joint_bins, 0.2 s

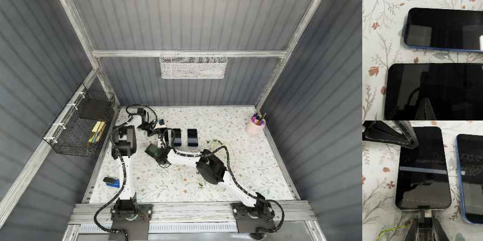R joints 62 150 120 -30 41 44, 368 167 16, 75 3 -66, 10 -99 7, 18. L joints 1 138 106 -50 41 81, 485 202 23, 11 -65 -75, -99 -12 -4, 0. Camera -117 54 894, 63 0 -77, -1 -100 -1

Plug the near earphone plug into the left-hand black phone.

131 120 118 133 128 130 0 128 121 137 113 128 128 0
